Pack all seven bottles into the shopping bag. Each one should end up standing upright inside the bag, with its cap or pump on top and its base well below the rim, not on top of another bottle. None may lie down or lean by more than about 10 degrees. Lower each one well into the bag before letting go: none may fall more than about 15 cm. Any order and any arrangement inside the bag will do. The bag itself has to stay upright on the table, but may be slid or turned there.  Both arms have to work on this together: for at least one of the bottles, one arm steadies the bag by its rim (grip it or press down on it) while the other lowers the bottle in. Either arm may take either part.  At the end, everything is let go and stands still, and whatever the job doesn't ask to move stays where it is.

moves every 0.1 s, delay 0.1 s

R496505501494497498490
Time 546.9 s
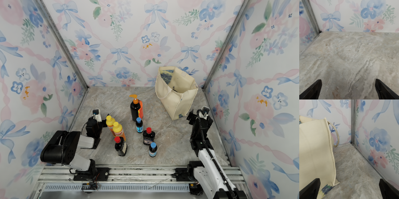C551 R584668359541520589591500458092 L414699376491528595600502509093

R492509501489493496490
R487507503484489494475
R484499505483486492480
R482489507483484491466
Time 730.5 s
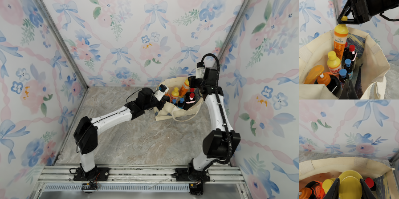C551 R571636406484543589599505515030 L532648376583523551552502414000

R497526509495502497490 L500524498495501505500
R495526508494502496490 L500524498495501505500
R494527508494501496490 L500524498495501505500
R494527506494501496490 L500524498494501505500
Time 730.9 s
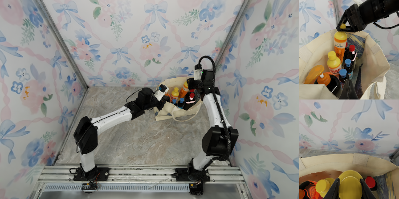C551 R571643409486548587599504514030 L532648376583523551552502414000

R494528505493502496490 L500524498494501505500
R496522504494502497490 L500524498495501505500
R495520503494502497490 L500524498495501505500
R496519502494502497490 L500524498495501505500
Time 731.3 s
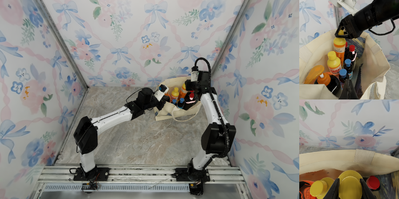C551 R570649410488552585599503513030 L532648376583523551552502414000

R496519502494502497490 L500524498495501505500
R496518501495501497490 L500524498495501505500
R496517500495501498490 L500524498495501505500
R496517500495501498490 L500524498494501505500
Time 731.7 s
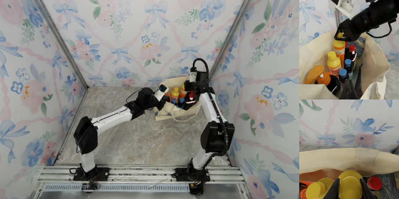C551 R569652411489554584599502512030 L532648376583523551552502414000

R495519501494501498490 L500524498494501505500
R494521502494501498490 L500524498494501505500
R495521502494501498490 L500524498495501505500
R496518501494501498490 L500524497495501505500
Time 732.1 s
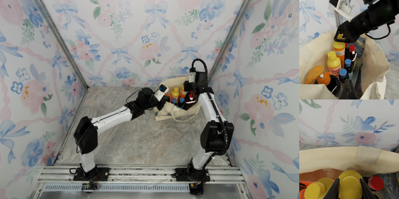C551 R568653412490555583599501511030 L532648376583523551552502414000

R497515500495501499490 L500524497495501505500
R497513500496501499490 L499524498494501505500
R497510500496501499490 L499524498494501505500
R497510499496500499490 L499524497494501505500
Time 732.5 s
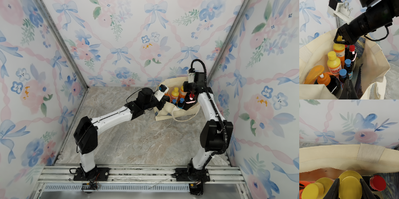C551 R568655412490556582599501511030 L532648376583523551552502414000

R498509499497500499490 L499524497495501505500
R499506499 L499524497494501505500
R499502499 L499524497494501505500
L499524497495501505500
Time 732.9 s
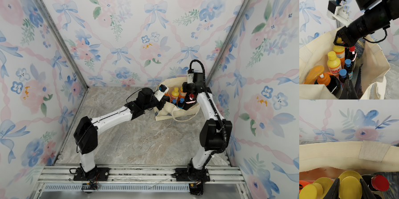C551 R568657412491558581599501511030 L532648376583523551552502414000

L500523498495501505500
L500523498495501505500
L499523498495501505500
R498510500497501499490 L500523498495501505500
R496519501495503499490 L500523498495501505500
R495525501495503499490 L500523498495501505500
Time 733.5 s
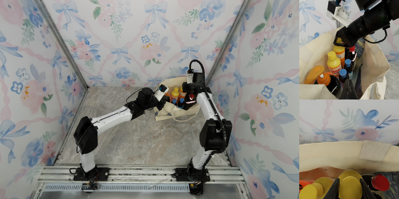C551 R567658412492559580599500511030 L532648376583523551552502414000

R497529501495503499490 L500522498495501505500
R500525500496503500490 L500522498495501505500
R502517501 L500522498495501505500
R503512501499502501516 L500522498495501505500
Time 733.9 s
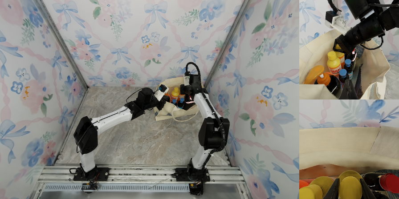C551 R565664413493562578599499510030 L532648376583523551552502414000

R503511500498502501516 L500522498495501505500
R503512499497502501514 L500522498495501505500
R503520493493502501500 L500522498495501505500
R503525489490502501500 L500522498495501505500
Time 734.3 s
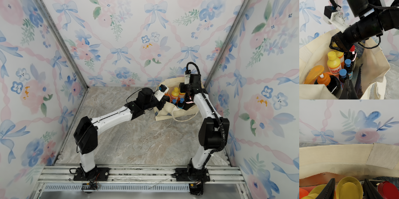C551 R565660416493555583599498510045 L532648376583523551552502414000

R503527488489502501500 L500522498495501505500
R504517483489502500500 L500522498495501505500
R506507480490502498500 L500522498495501505500
R506499476492502498500 L500522498495501505500
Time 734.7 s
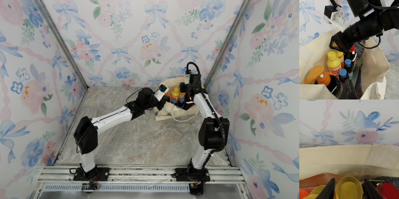C551 R565661415493556582600499509045 L532648376583523551552502414000

R506489474495502498500 L500522498495501505500
R507481468497502498500 L497518495493501507500
R507482462497502497500 L494515492491501509500
R506482449496502498500 L487501489492501508514
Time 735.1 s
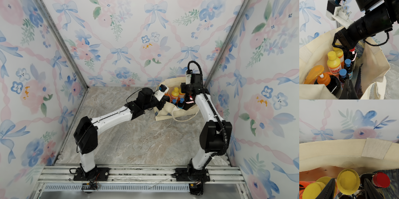C551 R566656410495557582600498507045 L532648376583524550552502414000

R504483439495502498500 L481487485495501505513
R502485439495501498500 L476483483497501503532
R501488442495501499500 L470478485498499501522
R500495447494501499500 L469474486500499499512
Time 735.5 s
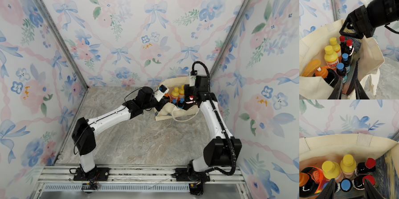C551 R567645395497553585600496506045 L530649372582533547550500413029

R500507460492501499500 L474473489502499497500
R498510461492500500522 L474467490504499494517
R496509458492500501522 L472454490507499491517
R494506451493500501513 L469443489509499489509
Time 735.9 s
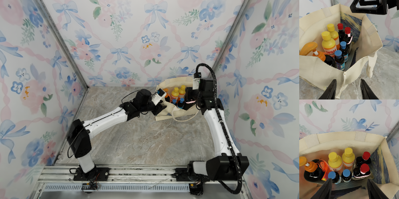C551 R567639383498552586600496505060 L525655368579543544549498413047

R495504459494500501500 L474438492511499487500
R495504459495500501508 L475440491511500487515
R496509462494500501508 L475448491510500488515
R495514462492499501505 L475452492510500489508
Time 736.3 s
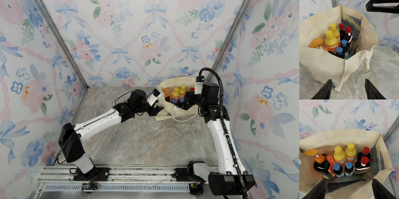C551 R565635372497549587600497505072 L518652364579542544550497413062

R496512466493499500500 L477451493510499489500
R497512472493500500500 L481450494511499489500
R497515477493500500500 L482451494510500489510
R498516480493500500500 L482453495510499489510
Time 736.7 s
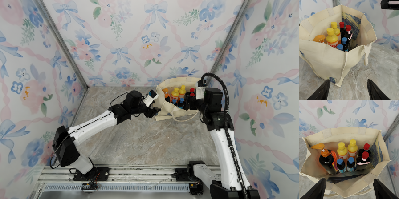C551 R563632363496547588600498506074 L514651362579542544550497413068

R499516482493500500500 L482454496510499489506
R498515483493499500500 L483454496510499489500
R498514484494499500500 L484453497511499489500
R498515485494499500500 L484453497511499489500
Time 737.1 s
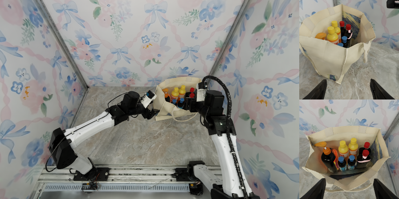C551 R563632359495547588600498506074 L511651361579542544550497414075

R497515485493499500500 L484454496511499489500
R497515488493499500500 L486454497511500489500
R498515490493499500500 L488454499510500489500
R499515492493500500500 L490454500510500489500
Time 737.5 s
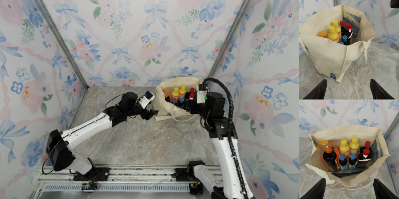C551 R562631357494546588600498507074 L509651360579542545550497414075

R500515493493500500500 L491454500510499489500
R500515493493500500500 L492454500511499489500
R500515494494500499500 L492454500511499489500
R500513495495500499500 L493457500510499490500
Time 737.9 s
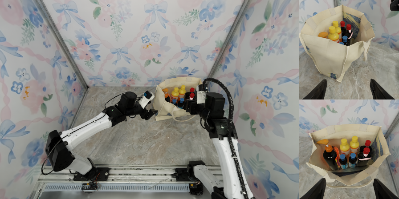C551 R562632356494548588600499507074 L508649360580540545550497414075

R500509496496500499500 L496465500509500492500
R500505498 L500478501506500494500
L502490502503500497500
L502497502
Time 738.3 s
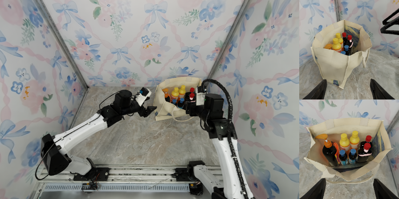C551 R562635355494552585600499507074 L507640359582531548551500414075

hold
hold
hold
L500502501
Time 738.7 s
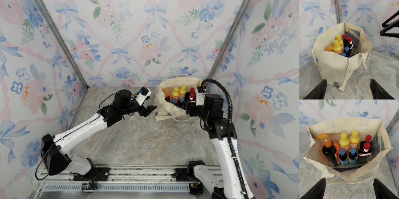C551 R562635355495552585600498507074 L507639360582529548551500414075

L500502501
L500502501
L500502501
hold
L500502501
L500502501
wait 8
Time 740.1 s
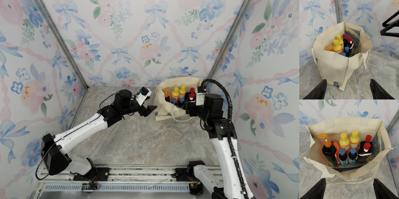C551 R562635355495552585600498507074 L507639360582530548551500414075

hold
hold
hold
hold
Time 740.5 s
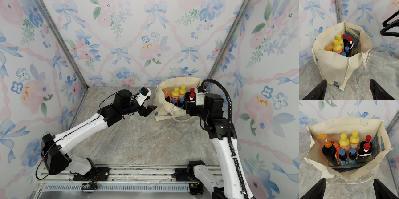C551 R562635355495552586600498507074 L507639360582530548551500414075

hold
hold
hold
hold
